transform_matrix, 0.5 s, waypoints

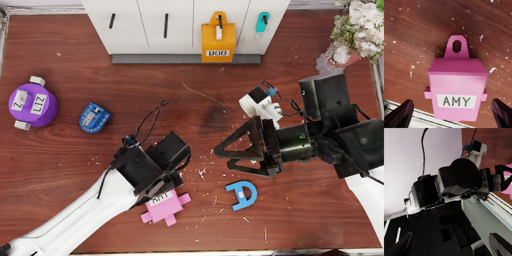R 242 -68 313, -13 95 -30, -14 -31 -94, 90. L 206 94 88, -4 3 -100, 41 -91 -4, 95. Camera 159 2 859, 24 -1 -97, -2 -100 1
right matrix: 0.981 -0.140 -0.134 0.242 0.085 -0.313 0.946 -0.068 -0.175 -0.939 -0.296 0.313; gripper: 0.090
left matrix: 0.912 0.409 -0.038 0.206 0.410 -0.912 0.032 0.094 -0.021 -0.045 -0.999 0.088; gripper: 0.095

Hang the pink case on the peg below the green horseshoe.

right matrix: 0.981 -0.141 -0.135 0.242 0.086 -0.312 0.946 -0.068 -0.175 -0.940 -0.294 0.313
left matrix: 0.919 0.393 -0.018 0.210 0.393 -0.920 -0.002 0.087 -0.018 -0.006 -1.000 0.087; gripper: 0.096
